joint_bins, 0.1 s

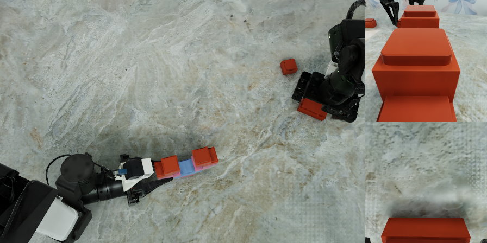R joints -2 122 89 -57 0 24, 397 -321 25, 0 0 -100, -46 -89 0, 91. L joints -25 119 21 79 50 15, 253 37 46, 21 -95 -21, -97 -22 2, 31. Camera 152 2 742, 29 -1 -96, -4 -100 0

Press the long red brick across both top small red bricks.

128 128 128 128 128 128 253 128 128 128 128 128 128 0
